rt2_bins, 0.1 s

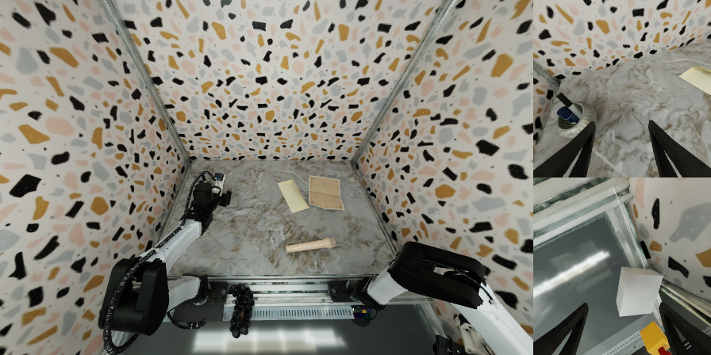R -172 -503 110, 3 -28 -96, -43 -87 24, 94. L 393 254 173, 88 -15 -45, -23 -97 -12, 70. Camera -53 60 794, 64 -2 -77, -1 -100 1

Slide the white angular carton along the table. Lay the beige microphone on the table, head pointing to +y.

0 117 126 126 127 130 121 0 124 117 126 129 131 121 64
